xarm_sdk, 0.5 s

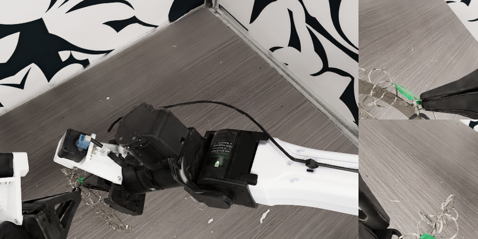R 379 -11 221, 54 61 -57, 74 -67 -2, 2. L 370 31 227, 32 -79 -52, -62 -59 52, 17. Camera 136 -4 753, 41 -30 -86, -59 -81 0
right.set_servo_cartesian([378.6, -10.9, 220.8, -177.7, -55.0, 45.7])
right.set_gripper_position(17)
left.set_servo_cartesian([370.2, 31.5, 227.4, 135.1, -42.9, -12.1])
left.set_gripper_position(153)

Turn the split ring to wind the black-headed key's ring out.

right.set_servo_cartesian([386.0, -18.2, 218.4, -179.1, -54.9, 45.0])
right.set_gripper_position(0)
left.set_servo_cartesian([388.1, 17.8, 227.6, 144.2, -45.6, -17.0])
left.set_gripper_position(7)
